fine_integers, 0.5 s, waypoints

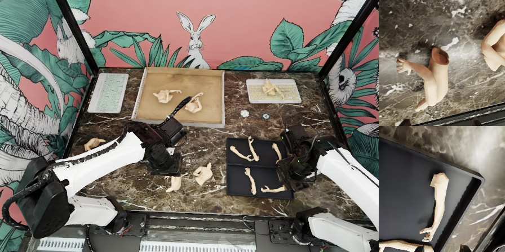R 141 -256 88, -3 1 -100, -94 -33 3, 28. L 154 125 103, -1 -21 -98, -8 -97 21, 50. Camera -119 46 831, 54 3 -84, 5 -100 -1
14142,-25576,8766,25530,-18066,-442,2776,15402,12474,10307,29227,-1240,-39,4980

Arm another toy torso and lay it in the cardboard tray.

14241,-25539,3023,25543,-18030,-464,2670,14548,11647,3405,29057,-1378,-309,5044
